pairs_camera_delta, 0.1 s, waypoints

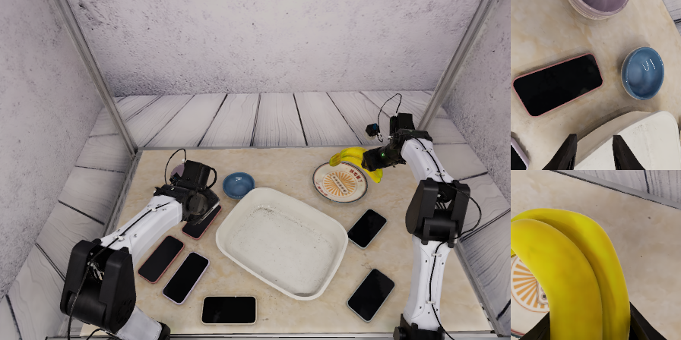R 406 -25 1047, -13 23 96, 95 -24 18, 50. L -148 111 912, 10 18 98, 71 -70 6, 33. Camera 885, -2 -66 -75

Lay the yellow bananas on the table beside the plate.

R: position x=+85 y=+7 z=-11 rotation rx=+3.6 ry=+19.1 rz=+21.7 grip=-6 | L: position x=+0 y=+0 z=+0 rotation rx=+0.1 ry=+0.0 rz=+0.2 grip=-1
